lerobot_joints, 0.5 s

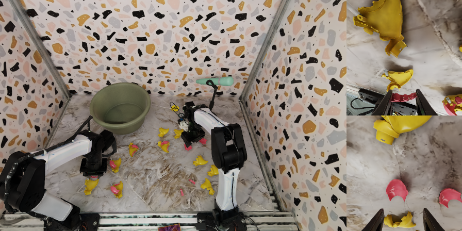R joints 16 114 87 -64 0 -16, 352 -203 57, -2 0 -100, 54 -84 -1, 53. L joints -24 87 53 -71 -8 -33, 175 251 60, -16 23 -96, 12 -96 -25, 31. Camera -161 -72 876, 65 -4 -76, -2 -100 3
{"right_j1.pos": 16.3, "right_j2.pos": 114.2, "right_j3.pos": 86.7, "right_j4.pos": -63.9, "right_j5.pos": -0.3, "right_j6.pos": -16.2, "right_grip.pos": 58, "left_j1.pos": -23.9, "left_j2.pos": 87.3, "left_j3.pos": 53.5, "left_j4.pos": -70.9, "left_j5.pos": -8.1, "left_j6.pos": -33.2, "left_grip.pos": 34}

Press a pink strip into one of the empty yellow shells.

{"right_j1.pos": 17.6, "right_j2.pos": 116.1, "right_j3.pos": 85.6, "right_j4.pos": -59.9, "right_j5.pos": -0.5, "right_j6.pos": -14.4, "right_grip.pos": 59, "left_j1.pos": -21.7, "left_j2.pos": 84.8, "left_j3.pos": 49.5, "left_j4.pos": -65.6, "left_j5.pos": -6.4, "left_j6.pos": -30.1, "left_grip.pos": 0}
